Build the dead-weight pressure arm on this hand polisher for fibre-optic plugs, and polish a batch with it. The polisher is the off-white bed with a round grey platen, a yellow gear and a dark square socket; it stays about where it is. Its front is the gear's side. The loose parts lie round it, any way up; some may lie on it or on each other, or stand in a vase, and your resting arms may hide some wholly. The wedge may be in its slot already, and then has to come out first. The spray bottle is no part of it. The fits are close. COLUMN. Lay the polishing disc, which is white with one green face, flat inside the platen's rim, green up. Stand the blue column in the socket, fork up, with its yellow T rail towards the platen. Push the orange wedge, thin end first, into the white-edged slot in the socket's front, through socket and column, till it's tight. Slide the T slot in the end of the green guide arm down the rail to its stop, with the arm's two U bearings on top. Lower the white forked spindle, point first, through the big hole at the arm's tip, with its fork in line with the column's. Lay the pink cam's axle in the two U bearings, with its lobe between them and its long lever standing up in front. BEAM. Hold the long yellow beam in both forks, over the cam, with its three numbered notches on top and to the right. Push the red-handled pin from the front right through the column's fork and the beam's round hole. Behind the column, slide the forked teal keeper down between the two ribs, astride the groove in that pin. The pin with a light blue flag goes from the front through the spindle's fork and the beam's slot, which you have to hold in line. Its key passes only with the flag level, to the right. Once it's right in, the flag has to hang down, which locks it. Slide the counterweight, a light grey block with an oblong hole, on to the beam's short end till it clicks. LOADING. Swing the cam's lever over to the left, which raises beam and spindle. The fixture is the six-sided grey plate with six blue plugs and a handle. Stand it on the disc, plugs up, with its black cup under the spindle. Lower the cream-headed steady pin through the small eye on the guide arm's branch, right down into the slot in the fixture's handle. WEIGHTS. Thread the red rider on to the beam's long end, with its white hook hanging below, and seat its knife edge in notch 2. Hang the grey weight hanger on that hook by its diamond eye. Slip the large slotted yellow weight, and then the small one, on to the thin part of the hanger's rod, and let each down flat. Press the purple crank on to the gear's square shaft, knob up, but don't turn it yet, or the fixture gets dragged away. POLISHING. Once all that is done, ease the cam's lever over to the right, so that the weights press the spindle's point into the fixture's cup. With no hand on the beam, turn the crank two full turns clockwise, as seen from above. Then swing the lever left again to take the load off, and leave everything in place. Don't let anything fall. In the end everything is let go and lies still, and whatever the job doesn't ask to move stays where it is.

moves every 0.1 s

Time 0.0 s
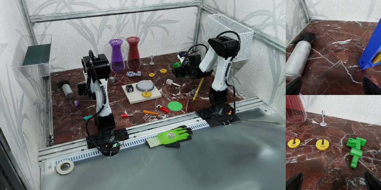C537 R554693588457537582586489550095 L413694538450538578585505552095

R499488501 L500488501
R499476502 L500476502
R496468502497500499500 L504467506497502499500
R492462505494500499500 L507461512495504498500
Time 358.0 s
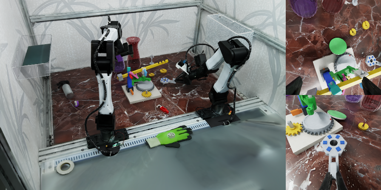C537 R546696556417549525528499596009 L471663560523586545596471506093

R524505502497507501492 L508523513487489505500
R531509505496511501492 L513527520486488505500
R522507502497507501492 L510526513488490505500
R513509500498504501492 L509529509488490506500
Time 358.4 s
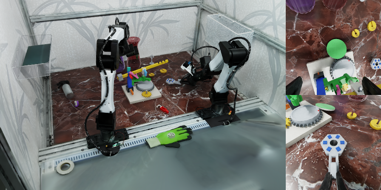C537 R555700559421551533539501592009 L477670567518591537596475515093

R509514500500502502492 L509529508488489507500
R512522500499504502492 L514530514489488508500
R509516500499502502492 L509527509490490507500
R502502502502500502492 L509532503489491508500
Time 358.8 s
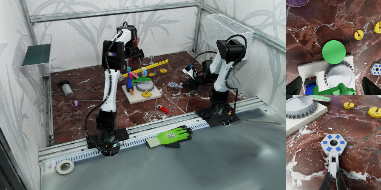C537 R559706559422552536544503590009 L484677571512594530595480523093

R499496502503499502492 L508533501489490509500
R499497500 L510534505490490509500
R499498498 L506532502491491509500
R499499497 L503531498492492508500
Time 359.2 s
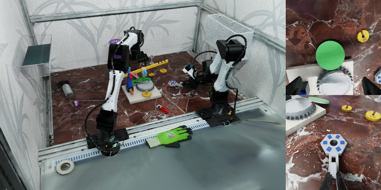C537 R559705560422551537544501590009 L489686574506597524595487529093

R499500497 L498526497494493508500
R499500497 L496522499496494507500
R499500497 L495521501496495506500
R499500498 L495520502497495506500
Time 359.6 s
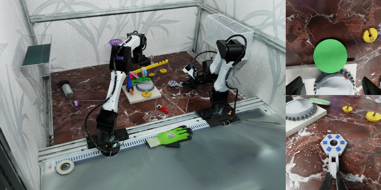C537 R558705559421550537543501590009 L491691573503598521594490532093

R500501498 L496518502497496506500
L497516501498496506500
L497514501498497505500
L496514501498497505500
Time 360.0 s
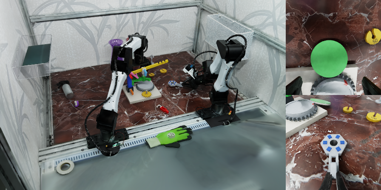C537 R558705559421549536543502590009 L492695574501598520594492533093

L495516501498496505500
L495514501498497505500
L495511500498497505500
L494509500498497505500
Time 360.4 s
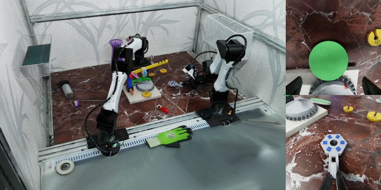C537 R558705559421550536543502590009 L492697574500598519594493534093

L494507500499497505500
L493507498498498505500
L493507498498498505500
L494507497498498504500
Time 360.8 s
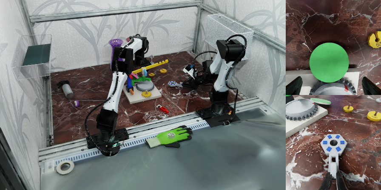C537 R558705559421550536543502590009 L491697575498598520593495535093

L495506497498499503500
L497502498
L498501498
hold
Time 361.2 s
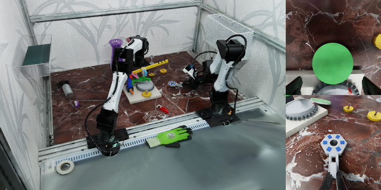C537 R558705559421550536543502590009 L490698574496598518593498536093

hold
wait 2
L500503502500499499500
L500506502499499498500
L500509503
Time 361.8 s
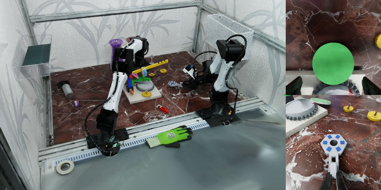C537 R558705559421550536543502590009 L490699574495598517593498536093

L501510504499499498500
L501509504499498497500
L501508505499498496500
L501506504499498496500
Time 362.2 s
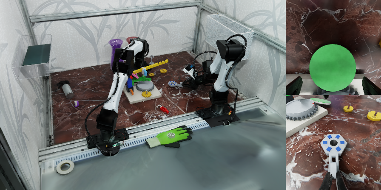C537 R558705559421550536543502590009 L491703575496599516593498537093

L500503503500499497500
L499501502
hold
hold
hold
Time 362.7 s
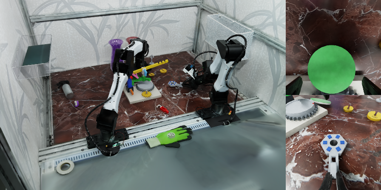C537 R558705559421550536543502590009 L491703575496599515593498537093

hold
hold
hold
L501503499
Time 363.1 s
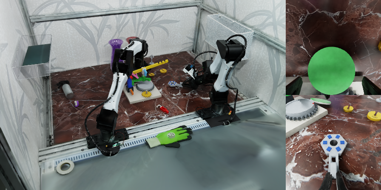C537 R558705559421550536543502590009 L491703575498599516593496538093

L501506499
L500507500
L500504502
L500504503
